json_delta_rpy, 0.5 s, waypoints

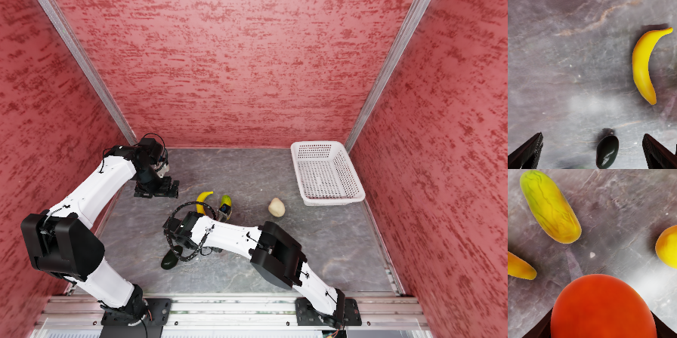R 233 63 71, 42 -21 -88, -51 -86 -4, 60. L 341 270 164, 11 0 -99, -1 -100 0, 90. Camera -51 -62 800, 63 0 -77, 0 -100 1

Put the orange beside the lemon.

{"right": {"position": {"x": -1.4, "y": -6.1, "z": -36.6}, "rotation": {"roll": -2.5, "pitch": -0.8, "yaw": -0.1}, "grip": 0.62}}
